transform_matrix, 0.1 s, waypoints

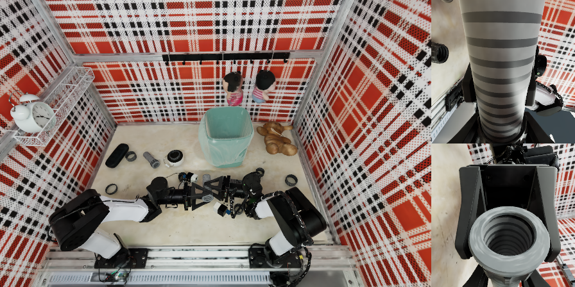R 232 -42 165, 16 99 -1, 19 -2 98, 36. L 184 -43 175, 2 -100 -5, 19 -5 98, 45. Camera -129 -86 890, 63 1 -78, 0 -100 -2
right matrix: -0.969 0.187 0.159 0.232 0.158 -0.019 0.987 -0.042 0.188 0.982 -0.012 0.165; gripper: 0.036
left matrix: 0.981 0.195 0.016 0.184 0.026 -0.048 -0.998 -0.043 -0.194 0.980 -0.053 0.175; gripper: 0.045

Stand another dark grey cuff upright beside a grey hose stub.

right matrix: -0.969 0.174 0.173 0.253 0.171 -0.025 0.985 -0.046 0.175 0.984 -0.006 0.165; gripper: 0.000
left matrix: 0.981 0.194 -0.017 0.163 -0.009 -0.042 -0.999 -0.035 -0.194 0.980 -0.039 0.183; gripper: 0.000
